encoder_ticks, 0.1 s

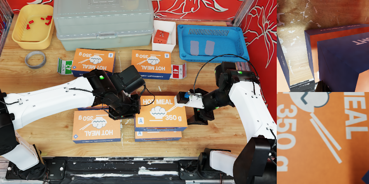R joints -4 71 51 -75 -35 -97, 174 -219 127, -1 57 -82, 100 2 0, 69. L joints -59 94 75 -50 12 -62, 161 -35 129, 0 -38 -92, 1 -92 38, 0. Camera -128 -16 852, 47 -4 -88, -1 -100 5
2004,2850,2632,1195,1652,949,69,1374,3120,2900,1477,2181,1345,0

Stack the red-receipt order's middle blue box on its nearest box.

2002,2825,2620,1152,1599,932,70,1352,3093,2886,1569,2183,1321,0
